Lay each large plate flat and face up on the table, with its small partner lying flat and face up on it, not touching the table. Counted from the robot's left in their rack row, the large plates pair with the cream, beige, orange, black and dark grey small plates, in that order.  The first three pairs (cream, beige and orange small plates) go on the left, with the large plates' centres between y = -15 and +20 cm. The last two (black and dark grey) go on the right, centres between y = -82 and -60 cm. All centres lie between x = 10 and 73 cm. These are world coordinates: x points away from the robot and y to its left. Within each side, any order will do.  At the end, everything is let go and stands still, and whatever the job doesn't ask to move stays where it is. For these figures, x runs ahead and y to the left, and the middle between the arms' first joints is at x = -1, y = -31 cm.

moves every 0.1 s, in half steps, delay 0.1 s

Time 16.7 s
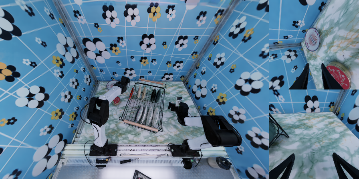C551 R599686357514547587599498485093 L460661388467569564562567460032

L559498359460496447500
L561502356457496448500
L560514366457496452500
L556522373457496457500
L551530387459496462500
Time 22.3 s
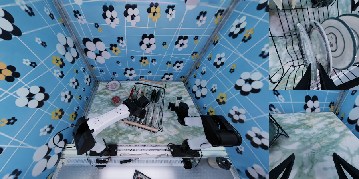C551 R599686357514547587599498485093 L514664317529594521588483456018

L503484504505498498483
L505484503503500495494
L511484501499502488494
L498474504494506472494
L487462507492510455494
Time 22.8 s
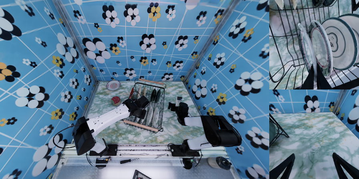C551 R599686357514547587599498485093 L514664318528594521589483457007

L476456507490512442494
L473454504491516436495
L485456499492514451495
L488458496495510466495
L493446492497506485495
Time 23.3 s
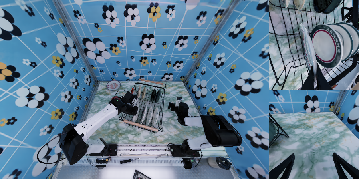C551 R599686357514547587599498485093 L504661321550585514582457462006

L489436487496502495495
L491412486500504496495
L498396495507506490495
L491374513525512486495
L482356529542516481495
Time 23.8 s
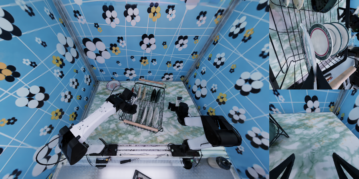C551 R599686357514547587599498485093 L503651319550586511582457462006

L470338540556520480495
L461326543564522477495
L456328540568524482495
L456336536569524485495
L450372539567524493495
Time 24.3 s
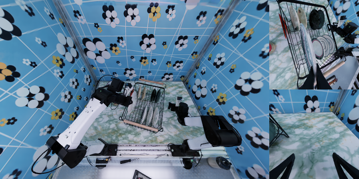C551 R599686357514547587599498485093 L495629328556578529577464448006

L444402543564522500495
L445424543558520501495
L444446545557520508495
L446456546558522510495
L444468550558522515495
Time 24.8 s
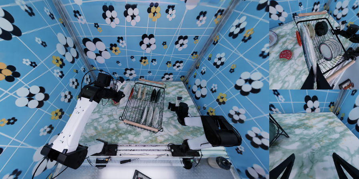C551 R599686357514547587599498485093 L479622336553573543576482437006

L445480552559522517495
L447482553559522520495
L449484554561522521495
L449484554562522524495
L447484558563522527495
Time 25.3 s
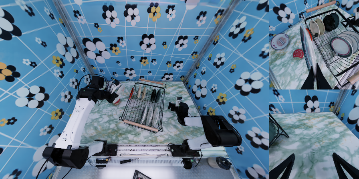C551 R599686357514547587599498485093 L466633342545575548573500431006

L448484560562520528495
L445486561561520530495
L442488562562518533495
L439488563561516535495
L439488565562516537495
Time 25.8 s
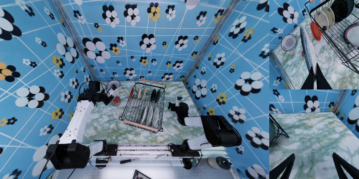C551 R599686357514547587599498485093 L455645347538575554565520427006

L437484568561514539495
L434484569560514541495
L434488569557514542495
L431492570554514542495
L435496567550514542495
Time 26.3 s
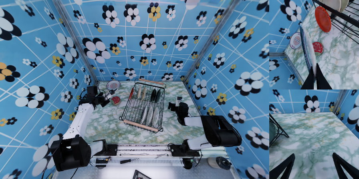C551 R599686357514547587599498485093 L445655351528574562556540427006

L449482561546512533495
L458474557543510530495
L464466556541508524495
L464468551538506522495
L464470547535506519495
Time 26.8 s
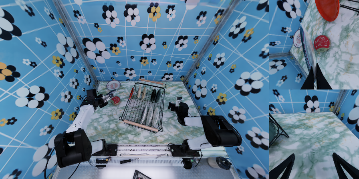C551 R599686357514547587599498485093 L437664355521572566545553428006

L468468544534504518495
L472464544533504515495
L477460544531504514495
L476460541531504514495
L474460541531502514495
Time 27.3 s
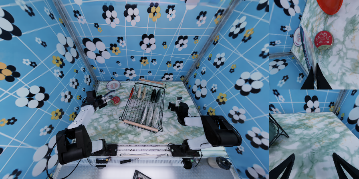C551 R599686357514547587599498485093 L434668356518572567541556428006

L475462539530502511495
L479458539530502511495
L482452538529502509495
L485448537529502509495
L487448538529502509495
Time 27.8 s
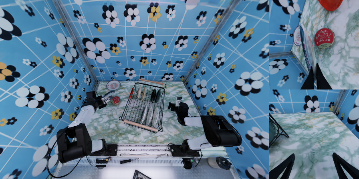C551 R599686357514547587599498485093 L433669356517572567540558429006

L487448538529502509495
L486448535528502508495
L487452534526502507495
L489456528522502505495
L496462525519502503495
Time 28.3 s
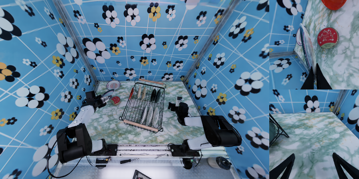C551 R599686357514547587599498485093 L431667359515568571538563432006

L501468519514502503495
L502474513511502501495
L502478508509502500495
L503482506506502501495
L503486504
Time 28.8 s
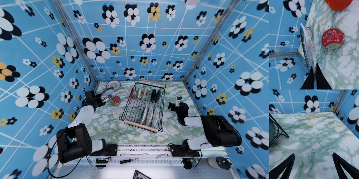C551 R599686357514547587599498485093 L431664361515564575537567435006

L502490501
L502496501
hold
hold
hold
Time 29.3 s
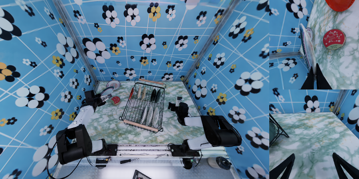C551 R599686357514547587599498485093 L431663361515563576537568436006

L476514515506502510495
L453528529515504524495
L449534532515506526495
L440558532513504532495
L439574525511506535495
L447574519510504532495
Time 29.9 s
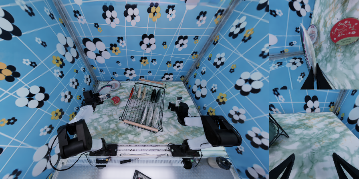C551 R599686357514547587599498485093 L422666367509556582523579443006

L441578517508502532495
L441574518510502532495
L446566517508500527495
L442570515509500530495
L440572516510500532495
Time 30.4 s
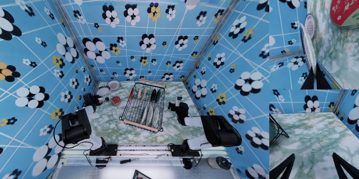C551 R599686357514547587599498485093 L413677371502552585507585448006

L444564511509500530495
L464568499501498514495
L484564487496494503495
L497558485495494497495
L500562479489494494495
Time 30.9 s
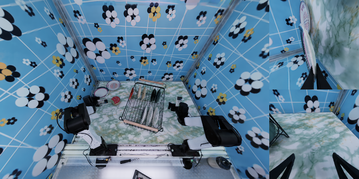C551 R599686357514547587599498485093 L406685374497549587498587451006

L500562482491494495495
L499562484493496496495
L501560480491496495495
L503558477489494494495
L503548477489494494518
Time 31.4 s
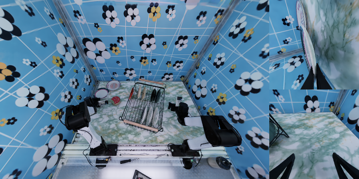C551 R599686357514547587599498485093 L406690374497550587499587450006

L502542479489494494518
L501544480489494494514
L502554479486494493500
L504554462486496493500
L508556447484496492500
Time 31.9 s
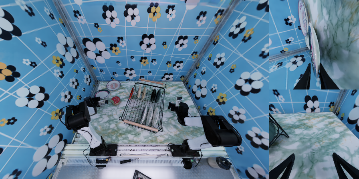C551 R599686357514547587599498485093 L406687375496546589497589454022

L511554420481498490500
L513546398478498491500
L530524396475494482510
L551514400470490471510
L559534409462490464505
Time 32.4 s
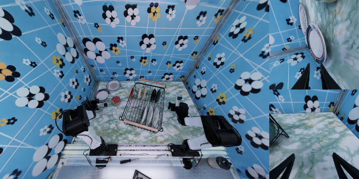C551 R599686357514547587599498485093 L407682365496544590498590456032

L580546400451484451500
L602552393441482440500
L585568404444482448500
L580560404440476448500
L583566399431470443500
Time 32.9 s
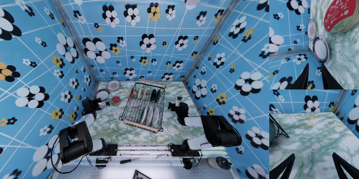C551 R599686357514547587599498485093 L421671357504549587515586451032

L598542396429468442500
L601512404432466444500
L597508407431462447500
L596516404425462449500
L596524399421462453500
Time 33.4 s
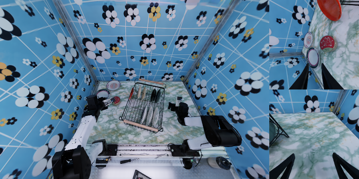C551 R599686357514547587599498485093 L445655350517559579542568440032

L591526397420460455500
L575536402424460464500
L558546408428460473500
L544550417431462481500
L519556433441466491500
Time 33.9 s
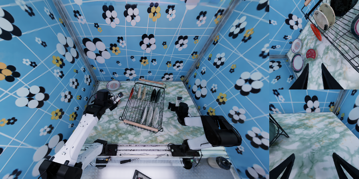C551 R599686357514547587599498485093 L467645340529569566562539432032

L521558439442468494500
L530560439442470494500
L546554438442474494500
L531552446449474498500
L528558447448472500500
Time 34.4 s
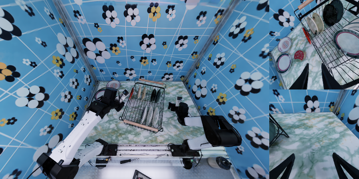C551 R599686357514547587599498485093 L479642335536574557570519431032

L533564445445470501500
L546564443444472500500
L550568445444470500500
L546572447444468502500
L546574447446468503500
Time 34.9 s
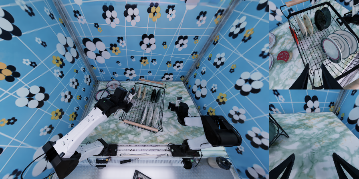C551 R599686357514547587599498485093 L495641328543578546576496435032

L546576447447468506500
L543578448449470507500
L539578453452472509500
L518574462459476512500
L512570468465480515500
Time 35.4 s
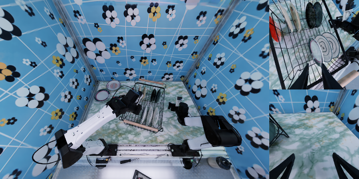C551 R599686357514547587599498485093 L512644321548582532580474446032

L508566472469482515500
L511566472471486516500
L505568473474488520500
L499566477475490521500
L493564478478490520500
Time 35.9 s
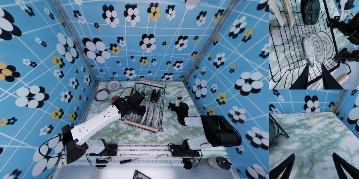C551 R599686357514547587599498485093 L518646318550582527581466452032

L490564481480492521500
L488564480481492524500
L490566481481492524500
L488566480481492524500
L482564483482494525500
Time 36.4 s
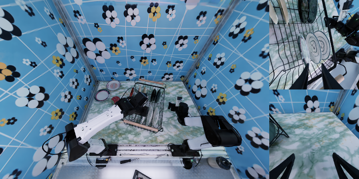C551 R599686357514547587599498485093 L521647316552582525581463455032

L475562487484494526500
L474562489484494526500
L473562488486494527500
L473562488486494527500
L471562487486496527500
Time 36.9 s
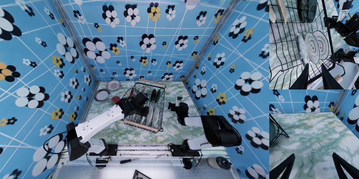C551 R599686357514547587599498485093 L523647316552582523581462456032

L470558489487496525500
L468544488489496521500
L471532487493496517500
L478524491493498512500
L486516493496500507500
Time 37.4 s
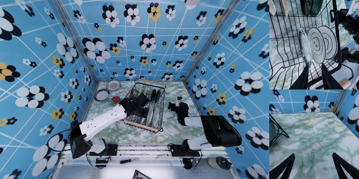C551 R599686357514547587599498485093 L520654315543588520585467459032

L495506497
hold
hold
hold
hold
R499500497498500499460 L517518516504504500500
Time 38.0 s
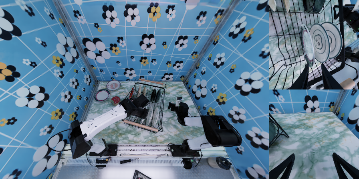C551 R599686357514547587599498485093 L519655314542589519586468460032

R497498496496502500460 L531538530509508500500
R495494493493502501460 L537550533507506499500
R494488490493504501479 L537550529506504497500
R490476493495504502489 L523524517505502496500
R488472493495504502500 L511504508505502496500
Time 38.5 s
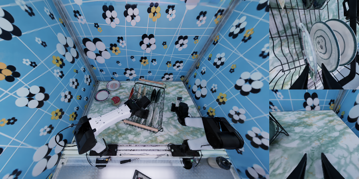C551 R599686356514550585599498485034 L522664316539590517586471458032

R489470492493504501500 L508492506505502496494
R486470488491504500500 L506490506505502496494
R485470485488506501500 L504488505505502496490
R483468484487506500500 L504486505505502496493
R484466483487506500500 L506486501504502493477
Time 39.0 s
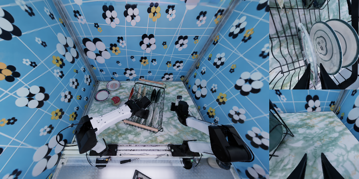C551 R595679354514553584599498485034 L522664317539590517586471458020

R486466479487508500500 L507482499501504489480
R485466476484508501500 L498472504498506474494
R485466474484508501500 L494462508496510457494
R485462474484508501500 L491460504493508458494
R484462471485508499500 L500460500492508464495
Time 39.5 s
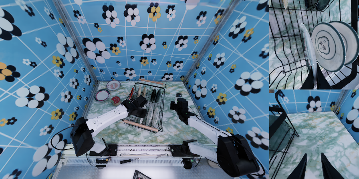C551 R591671352514557581599498484034 L518664318545588517585465460007

R482462470483508498500 L501448494496508482495
R482460470483508498500 L494436490499504493495
R483460468482508500500 L497410489499504493495
R484460467482510500500 L501392489500504491495
R484464467483510498500 L488382496512506495495
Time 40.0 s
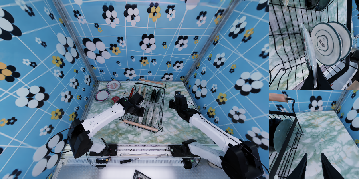C551 R585663349515563576599498483034 L516659317548587512583459462006

R484468467485508499500 L477382501523506499495
R491476470486508497500 L470394505527508501495
R493480471486508497500 L462390507536508501495
R491480475487508495500 L459384510541510499495
R487478477488508496500 L457380513546510499495
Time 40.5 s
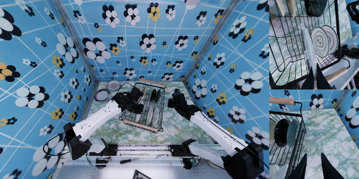C551 R579656345515568572598498482034 L510643317543588518584468456006

R482480479488506496500 L453374516550508499495
R481478481488506496500 L451374519554508501495
R482480483488506496500 L454386519549506501495
R480482478484508496500 L442396519553508508495
R480488469480508494500 L431404523556510514495
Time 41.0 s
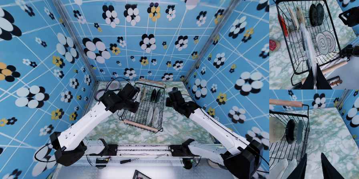C551 R573650344514571569598498482034 L502628318540585535582483446006

R473490465479508493500 L418420527559508520495
R473490465480508491500 L412428530562506524495
R471490469480508491500 L409456531554504526495
R473490474482508491500 L410484529546500529495
R483494477486508493500 L432490530536498521495
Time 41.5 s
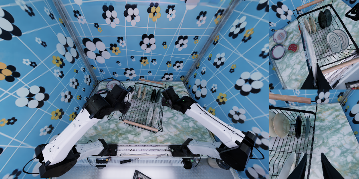C551 R563647341513578561598497482034 L484625319526581552580512441006

R488498476485508490500 L441494534534498520495
R492498473485508490500 L444494541535496519495
R488496476486506488500 L440498541535494519495
R486498475486506488500 L439502542534494520495
R485498472486506488500 L440502545536494521495
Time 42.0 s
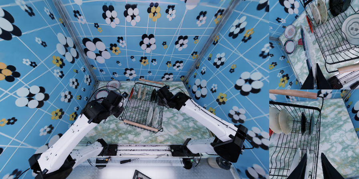C551 R556646339514582556598496481034 L471636320509582556576530443006

R487500473486506488500 L442502546536494521495
R489500474486506488500 L442506546534492520495
R489502474487506486500 L443506547533490522495
R487504473485506485500 L442506549533490522495
R488506471485506485500 L442508549533490524495
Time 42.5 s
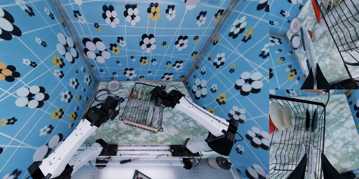C551 R549646336516585551598493481034 L458648322492581558570546446006

R491506470485506485500 L440510550533488524495
R494506469484506487500 L440508550532488526495
R492506468484504487500 L440508550532486526495
R490510468482504486500 L439508551532486526495
R489512465482504486500 L439508551530486525495
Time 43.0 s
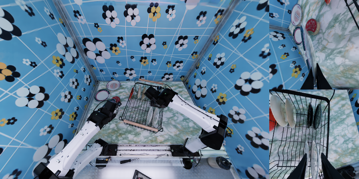C551 R543646334519587546597490480034 L446662324475578557563558449006

R490516463481504485500 L438508549529486527495
R493518462481504485500 L438508549527486526495
R493516462482504486500 L439512547526484527495
R495518463481504485500 L436516543524484527495
R496518461481504485500 L436516541524484527495
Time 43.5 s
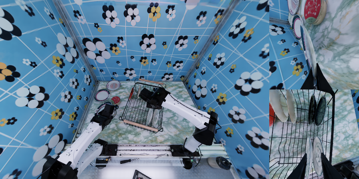C551 R538648331521589541597486479034 L436674325461574554557566450006

R497520462481504485500 L438510540525484525495
R504516466482502486500 L454488544528486519495
R508514468485502485500 L461480543527488517495
R511510472487502486500 L465476540527488514495
R511510472487502486500 L463482532524488515495
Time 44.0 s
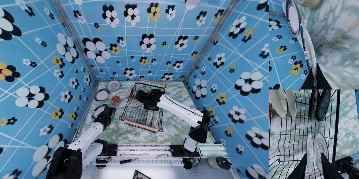C551 R535651328524590535596483479034 L427685325450571551552571452006

R510510473487500486500 L465484527519488515495
R511510474487500486500 L470480527520488513495
R511508474489500487500 L472474531523490512495
R513508475489500487500 L473474529521490511495
R513506475489500487500 L473478524519490510495
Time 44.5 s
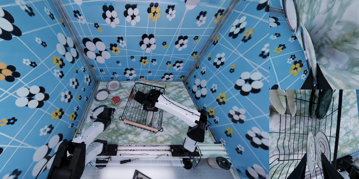C551 R533652327525591533596482479034 L424688325446569549549573452006

R514508478490500485500 L474480523518490509495
R514508478490500485500 L476482519516490508495
R514506478490500485500 L479480518516492508495
R516504479490500488500 L484478517514492507495
R517502480490500488500 L485478515514492507495
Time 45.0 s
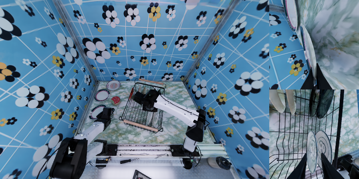C551 R533653327526591532596481479034 L422689326444567549548574454006

R517502480490500488500 L487478516513492505495
R517502480490500488500 L487476516513492505495
R516502483492500489500 L487476516513494505495
R514502487494500490500 L490476515513494505495
R511500492497500494500 L492478516513494505495
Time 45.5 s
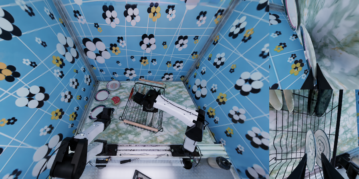C551 R534653325529591530595476480034 L421689326443566549548575455006

R506500497 L495480513512496504495
L496484512508498502495
L500490509
L502494505
L502494505
